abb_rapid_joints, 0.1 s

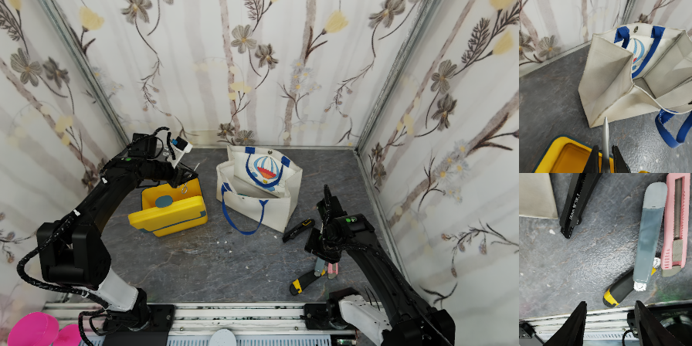R joints 13 59 46 -68 -8 38, 167 -239 123, 11 18 -98, -40 -89 -21, 48. L joints -3 93 80 -40 41 25, 397 166 231, 38 -68 -63, -75 -63 22, 13. Camera -125 -43 891, 63 -2 -78, -1 -100 2
T_ROB_R: MoveAbsJ [12.8,59.3,46.3,-67.6,-8.3,37.6], vmax, fine, tool0;
T_ROB_R: g_MoveTo 48.3;
T_ROB_L: MoveAbsJ [-3.4,93.4,79.9,-40.5,41.1,24.8], vmax, fine, tool0;
T_ROB_L: g_MoveTo 13.4;

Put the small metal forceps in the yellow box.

T_ROB_R: MoveAbsJ [10.7,63.6,43.8,-70.0,-0.2,36.2], vmax, fine, tool0;
T_ROB_R: g_MoveTo 49.5;
T_ROB_L: MoveAbsJ [0.8,97.9,76.7,-47.1,33.2,49.0], vmax, fine, tool0;
T_ROB_L: g_MoveTo 0.0;
